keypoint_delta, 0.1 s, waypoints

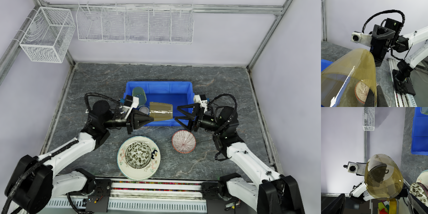R 79 661 353, -95 -1 31, -1 100 1, 87. L -37 664 332, 100 4 7, 8 -28 -96, 4. Camera 930, 1 86 50, 100 -1 0

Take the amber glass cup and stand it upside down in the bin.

R500501500499495499499504499 L499492500500497507501493499
